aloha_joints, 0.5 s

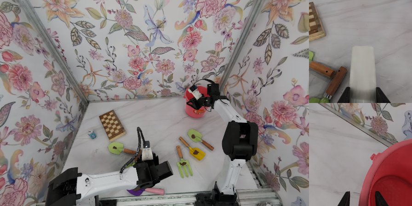R joints -6 116 98 -31 -36 -33, 530 -262 174, 59 53 -61, 65 -76 -2, 33. L joints -74 93 60 -42 -53 -69, 215 34 129, 82 6 -57, 6 -100 -1, 33. Camera -58 -13 822, 68 -1 -73, -5 -100 -3
[-1.298, 1.616, 1.055, -0.724, -0.924, -1.211, 0.35, -0.096, 2.025, 1.708, -0.544, -0.624, -0.572, 0.35]

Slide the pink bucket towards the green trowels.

[-1.298, 1.616, 1.055, -0.724, -0.924, -1.211, 0.00, -0.095, 2.025, 1.708, -0.531, -0.616, -0.567, 0.23]
